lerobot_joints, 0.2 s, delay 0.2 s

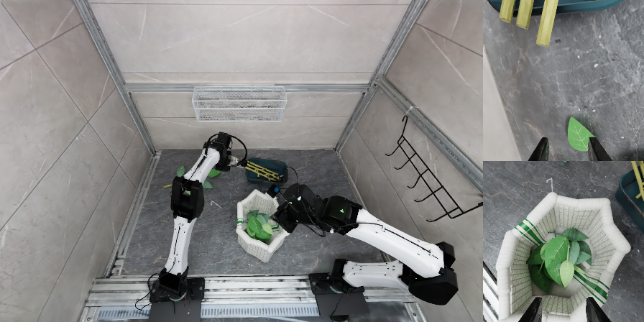R joints 56 67 71 -58 6 7, 183 -68 250, 42 43 -80, 73 -69 1, 37. L joints -19 136 127 -57 1 83, 533 122 107, 38 -14 -91, -90 17 -40, 33. Camera -127 77 902, 65 -3 -76, -4 -100 1
{"right_j1.pos": 56.1, "right_j2.pos": 66.7, "right_j3.pos": 70.6, "right_j4.pos": -57.8, "right_j5.pos": 6.4, "right_j6.pos": 7.1, "right_grip.pos": 40, "left_j1.pos": -19.2, "left_j2.pos": 136.0, "left_j3.pos": 127.3, "left_j4.pos": -57.3, "left_j5.pos": 0.6, "left_j6.pos": 82.9, "left_grip.pos": 36}

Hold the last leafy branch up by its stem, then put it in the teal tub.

{"right_j1.pos": 56.1, "right_j2.pos": 66.7, "right_j3.pos": 70.6, "right_j4.pos": -57.8, "right_j5.pos": 6.4, "right_j6.pos": 7.1, "right_grip.pos": 40, "left_j1.pos": -12.2, "left_j2.pos": 132.8, "left_j3.pos": 124.7, "left_j4.pos": -63.0, "left_j5.pos": 5.7, "left_j6.pos": 83.3, "left_grip.pos": 36}
